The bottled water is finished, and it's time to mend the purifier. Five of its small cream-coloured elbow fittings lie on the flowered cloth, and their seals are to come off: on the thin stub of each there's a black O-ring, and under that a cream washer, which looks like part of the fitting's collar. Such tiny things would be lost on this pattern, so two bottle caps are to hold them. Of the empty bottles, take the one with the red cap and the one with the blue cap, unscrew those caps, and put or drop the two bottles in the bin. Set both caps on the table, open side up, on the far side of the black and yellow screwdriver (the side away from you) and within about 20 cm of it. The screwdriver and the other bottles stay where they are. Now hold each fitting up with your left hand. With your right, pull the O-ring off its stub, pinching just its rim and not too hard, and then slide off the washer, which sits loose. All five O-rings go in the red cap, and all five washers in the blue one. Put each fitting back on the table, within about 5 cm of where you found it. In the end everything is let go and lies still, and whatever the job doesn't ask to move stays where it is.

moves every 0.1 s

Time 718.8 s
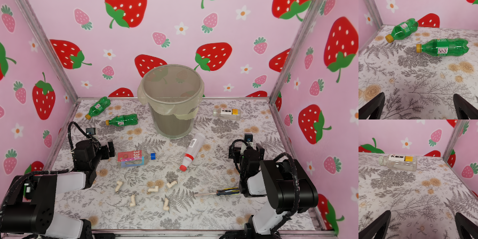C550 R575696379521531593598487482095 L409696383490540591599501510095

R488495500495501503484 L509493495502506505471
R477490499489503507484 L517485491505512511471
R466482500484505511491 L527476486508519516484
R465480499481508513500 L533467486511524520500
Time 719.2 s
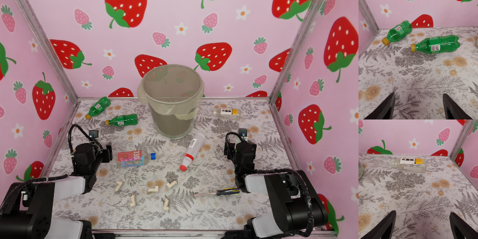C550 R565690381516537591599493485080 L413694379496537593600509501066

R464494492473510514500 L537463485513527523500
R463507485466512514500 L540464483513529525500
R457512481461513516500 L546467479513533529500
R452514479459514517500 L550468476513536532500
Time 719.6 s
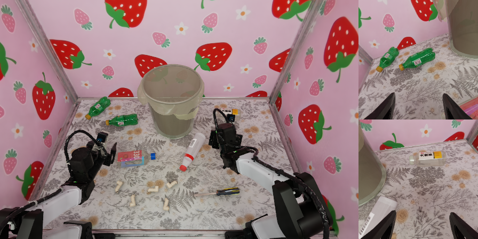C550 R547684384511560579598507481080 L425682374516524596592533477066

R447525476455515518500 L555474472514539535500
R444533472453514519500 L557480470514541537500
R447535470455513518500 L559490468514542538500
R451532470458513518500 L559495467515542539500
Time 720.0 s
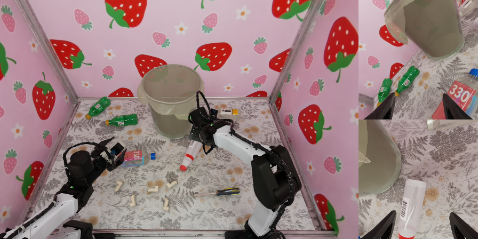C550 R528690384503584554594516470080 L438676366541520589566560455066

R463525472466511514500 L559495467516543538500
R472518475473509511500 L558492468518543537500
R486510478481506506500 L556490469520543536500
R495505483488503503500 L555492468520543536500
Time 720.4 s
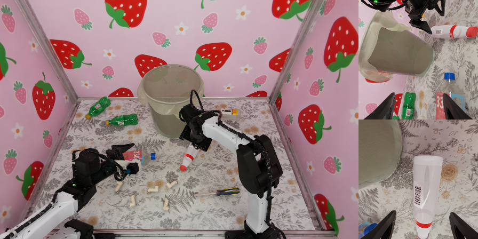C550 R517696379493595529588519457080 L457676354569530566512585449066

R500502487492502501500 L551496469518540534500
R501501490495501499500 L546499470516538532500
R502500492496501499500 L534501475513530526500
R502500494496500499500 L525501480510524520500
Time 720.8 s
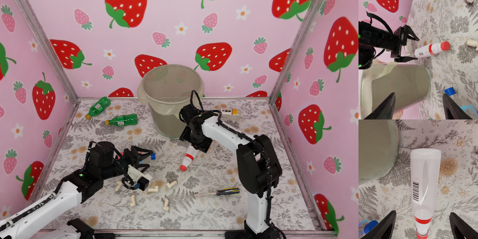C550 R517697378493596526587519455080 L470676347578542546473589464066

R501500495497500499500 L513501487506515513500
R500500497 L507499493504509507500
R501501498 L503496497502505503500
R500502499 L503494498502503501500
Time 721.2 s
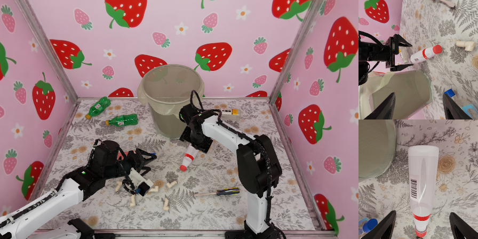C550 R517697376494597524587517454080 L472678344578549539459587472066

L504492499
L504491499
L503492500
L502494500
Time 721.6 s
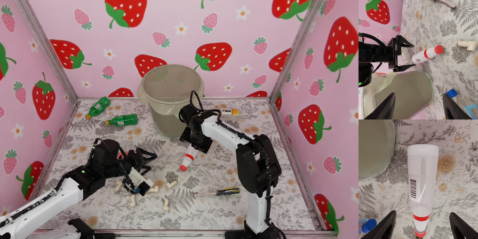C550 R517697376494597523587517454080 L473677344578549539459587473066

L501498499
hold
hold
hold
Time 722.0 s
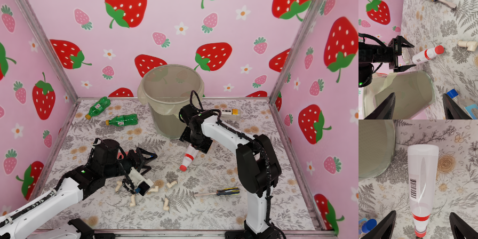C550 R517697376494597523587517454080 L473676344578549539459587474066

hold
hold
R500509505
R501519509501499500500
R500532513
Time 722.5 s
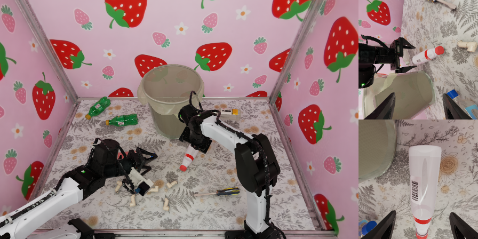C550 R516699378493597524587517455080 L473676344578549538459587474066

R500542513
R501540510
R502532509
R502517507
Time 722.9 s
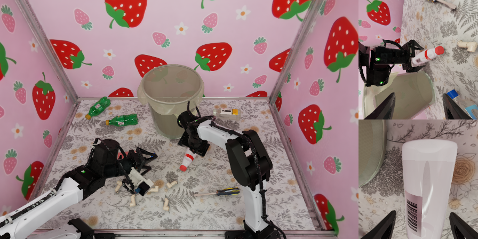C550 R515710380494597523588516455080 L473676344578549538459587474066

R503508506
R504505503
R505506500
R506506499
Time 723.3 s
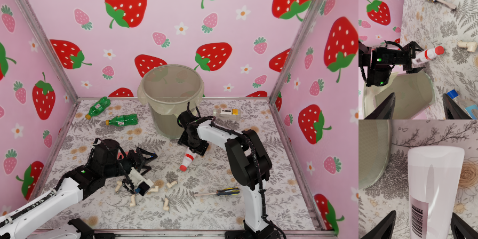C550 R515710381493597525588518455080 L473676344578549538459587474066

R506506498
R505505498
R503503499
hold
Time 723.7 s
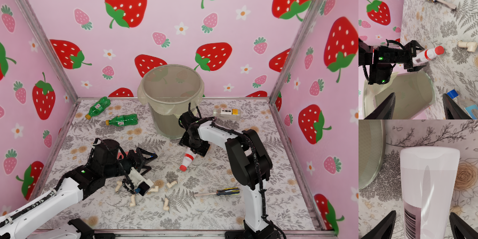C550 R516712381494597524588517456080 L473676344578549538459587474066

hold
hold
hold
hold
R500500500500500500460
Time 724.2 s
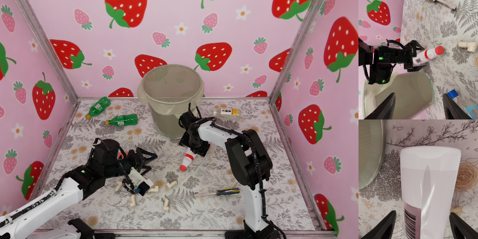C550 R516712381493597524588517456070 L473676344578549538459587474066

R500500500500500500460
R500500500500500500478
R500500500500500500490
R500500500500500500490
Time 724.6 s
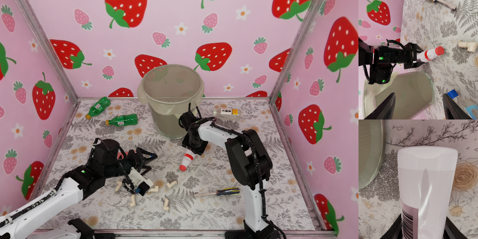C550 R516712381493597524588517456050 L473676344578549538459587474066

R500500500500500500490
R500484500
R500469500
R494457488494509506490
R487448477489519512490
R482454461482529518490
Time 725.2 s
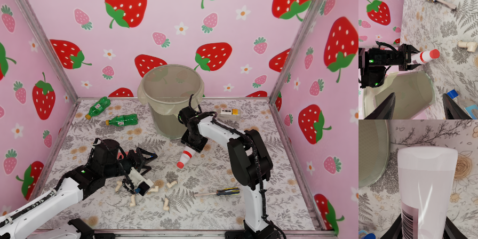C550 R515705379490598518583518447050 L473676344578549538459587474066

R479461450478536521490
R477469447477537522490
R476474449477536522490
R481479457481530518490
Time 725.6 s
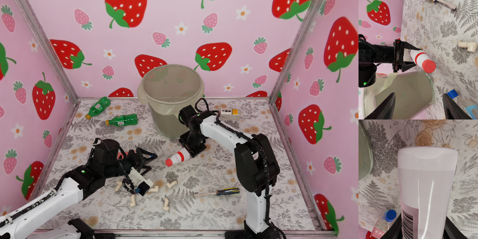C550 R509699367477597507560520422050 L473676344578549538459587474066

R484481466484524514490
R488483478490516510490 L507503504
R491485486495510507490 L514505508
R495487490497505504490 L521510513
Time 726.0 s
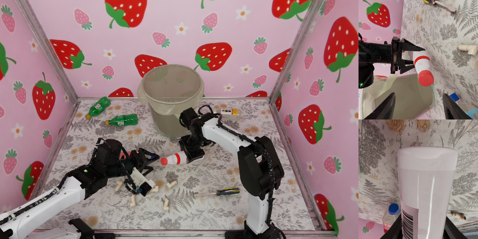C550 R506698360468595500542514410050 L475677344579549537458587474066

R496487494499503503490 L524512518
R496486495500501503490 L520508519502497499500
R496486495 L516504518503496499500
R497488496 L508498514504496498500
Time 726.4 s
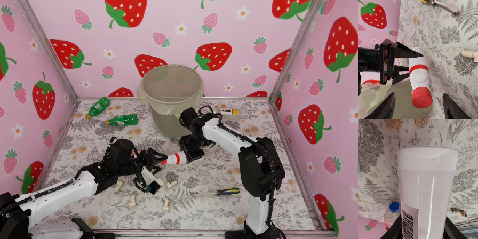C550 R505696359466594500540514409050 L482682347579550535457586472066

R498491496 L504495511504497499500
R499495498 L501496508503497499500
L500498507502497500500
L499499506
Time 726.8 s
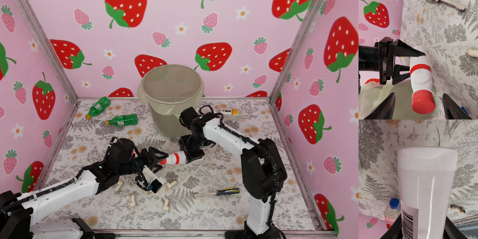C550 R505694358466594500539514409050 L483681348579549537459587474066

L499500505
L499501504
L500501503
L500501502
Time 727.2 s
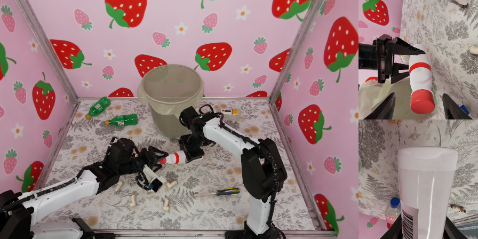C550 R505694358465594500539515409050 L482681349578549538459587474066

hold
hold
hold
L498502503500501500460
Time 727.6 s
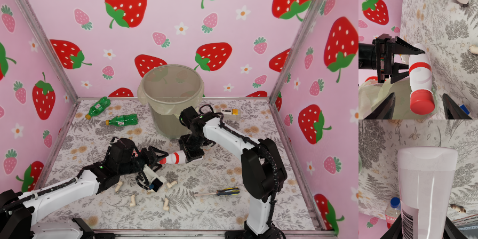C550 R505694358465594500539515409050 L482681349578549539459587474066

L496505505500501500460
L496505505500501500470
L498501503501501499487
L498501502501501500488
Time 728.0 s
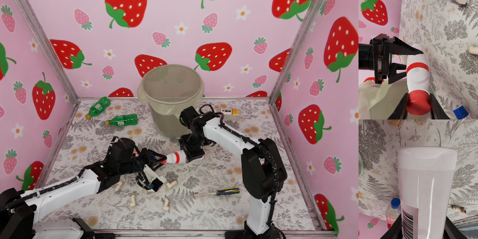C550 R505694358466594501539515409050 L483683349578549538459587473030

R499501499 L498501502501501500488
L498501502493496495490
L498501502485491491490
L498501502471482483490
L497501502459475477490
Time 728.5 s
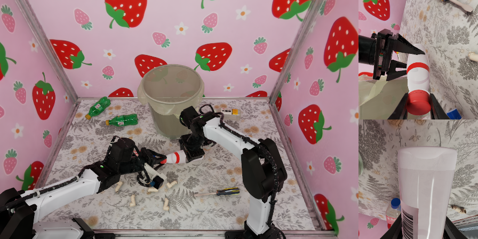C550 R505694358466594501539515409050 L483682349579549538465586462030

L497501502449468471490
L497501502442464468490
L497502502439462466490
L497502501437461465490
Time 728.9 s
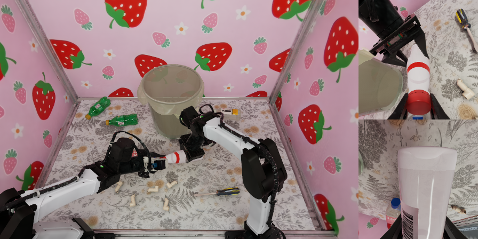C550 R505694358466594501539515409050 L483682348579547539511552415030

L497502501437461465490
L497502501436461465490
L497502501439463467490
R499501498 L497502501442464468490
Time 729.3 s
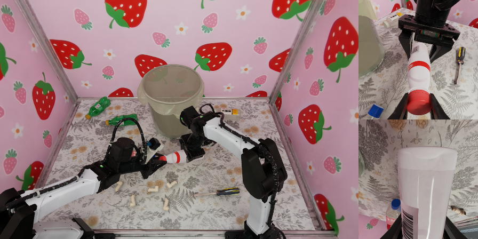C550 R506694359467594502539515409050 L484681349579546541548497412030

R497501497 L497502500452471474490
R496500497 L498502500461476479490
R495500497 L495501499475484486490
R495500497 L493500497485491492490
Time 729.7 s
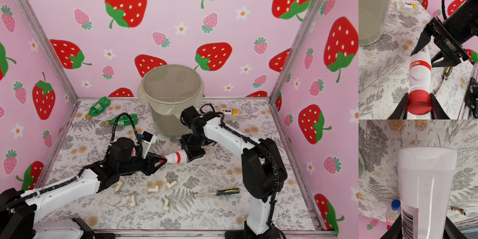C550 R506694359467594501539515409050 L484680349578546542562451439030

R495500497 L489497494492495496490
R496500497 L485495492496498499490
R498501498 L482494490
R503502500 L481495490
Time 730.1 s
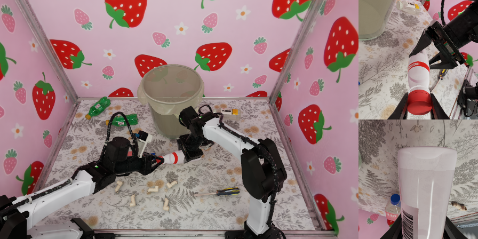C550 R502693357462592499540516410050 L481677347578546542563446443030

R508504503501502496490 L483496491
R512505504502503494490 L484498492
R513505505502502494490 L488500494
R510504504501502495490 L492505493
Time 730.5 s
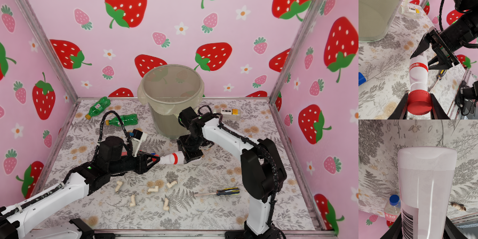C550 R503694357463593499540515410050 L478674347578545544563446444030

R507502504501501497490 L495509493499502503490
R504501503 L495510493499502503490
R502500503 L496509493499502502490
R500500502 L496509493
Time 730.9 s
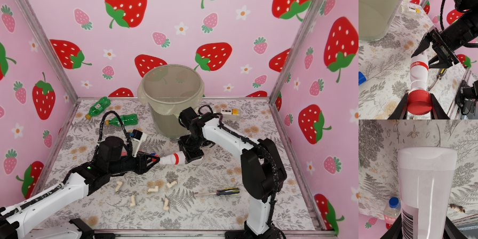C550 R504694357466594500540514409050 L478674347578545544563446444030

R500500502 L496509494
R499499501 L497507495
L498504497
hold
